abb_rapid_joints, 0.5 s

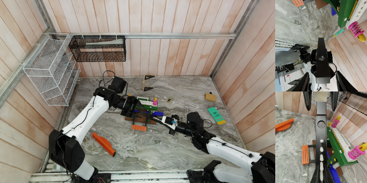R joints 31 64 23 24 -28 -32, 254 -61 169, 48 84 -26, 85 -37 38, 8. L joints -26 90 85 -59 46 -93, 267 43 239, -5 -78 -63, 85 -37 39, 47. Camera -123 71 887, 63 -2 -78, -2 -100 0
T_ROB_R: MoveAbsJ [31.0,64.2,23.1,24.5,-28.0,-32.2], vmax, fine, tool0;
T_ROB_R: g_MoveTo 7.8;
T_ROB_L: MoveAbsJ [-26.1,90.4,84.9,-59.4,46.0,-93.2], vmax, fine, tool0;
T_ROB_L: g_MoveTo 46.9;

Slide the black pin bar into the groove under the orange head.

T_ROB_R: g_MoveTo 0.0;
T_ROB_L: MoveAbsJ [-26.0,90.6,84.5,-59.0,44.3,-93.6], vmax, fine, tool0;
T_ROB_L: g_MoveTo 47.0;
